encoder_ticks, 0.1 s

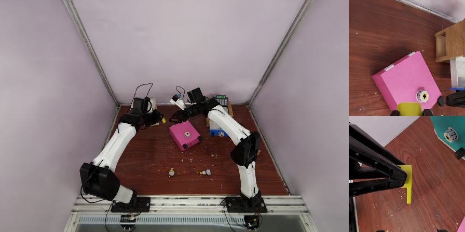R joints 35 121 125 -51 -42 -2, 386 80 260, 5 84 -55, 79 -37 -49, 43. L joints -15 85 82 -39 17 -31, 396 152 261, 61 -46 -64, -5 -83 56, 21. Camera -112 59 873, 64 1 -77, 0 -100 -2
2446,3423,3467,1465,1574,2029,43,1883,3017,2984,1609,2240,1692,21

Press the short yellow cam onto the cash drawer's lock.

2461,3447,3486,1480,1585,2046,43,1883,3017,2984,1609,2240,1692,0
